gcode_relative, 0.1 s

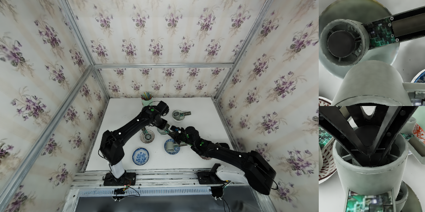R 260 -33 164, 59 70 -40, 80 -54 26, 36. L 296 33 189, 23 -24 -94, -57 -82 7, 31. Camera -122 58 896, 65 -2 -76, -2 -100 1

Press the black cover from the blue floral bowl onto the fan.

T1 G91 G1 X-0.2 Y-0.3 Z-2.8 A-0.2 B0.2 C0.0 S0.0
T2 G91 G1 X0.4 Y0.0 Z0.0 A0.0 B0.0 C0.0 S0.0
